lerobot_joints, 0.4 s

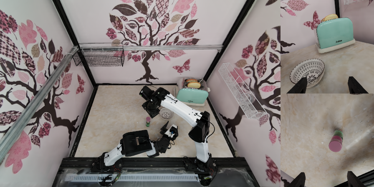R joints 49 116 119 -79 1 101, 289 24 195, 16 17 -97, -77 -60 -23, 64. L joints -75 128 52 78 -46 10, 229 -144 114, 86 -51 3, -50 -85 -17, 63. Camera -124 72 885, 65 1 -76, 0 -100 -2
{"right_j1.pos": 49.0, "right_j2.pos": 116.4, "right_j3.pos": 119.4, "right_j4.pos": -79.3, "right_j5.pos": 0.8, "right_j6.pos": 100.5, "right_grip.pos": 71, "left_j1.pos": -75.3, "left_j2.pos": 127.6, "left_j3.pos": 51.9, "left_j4.pos": 77.9, "left_j5.pos": -46.4, "left_j6.pos": 10.1, "left_grip.pos": 70}

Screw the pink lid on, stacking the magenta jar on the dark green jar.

{"right_j1.pos": 49.0, "right_j2.pos": 117.0, "right_j3.pos": 119.6, "right_j4.pos": -79.8, "right_j5.pos": 0.7, "right_j6.pos": 100.0, "right_grip.pos": 71, "left_j1.pos": -75.3, "left_j2.pos": 127.6, "left_j3.pos": 51.9, "left_j4.pos": 77.9, "left_j5.pos": -46.4, "left_j6.pos": 10.1, "left_grip.pos": 71}
